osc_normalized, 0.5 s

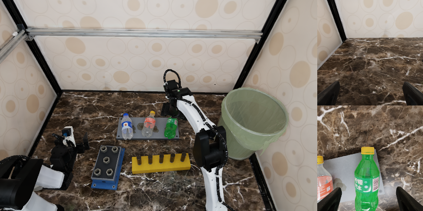R 484 -163 120, 32 -5 -94, -20 -98 -1, 86. L 366 324 100, 97 13 -20, 12 -99 -7, 95. Camera -99 -63 881, 65 -2 -76, 1 -100 3

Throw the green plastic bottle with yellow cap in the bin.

[0.002, 0.020, -0.003, -0.002, 0.029, -0.007, -0.81, 0.000, 0.000, 0.000, 0.000, 0.000, 0.000, -1.00]
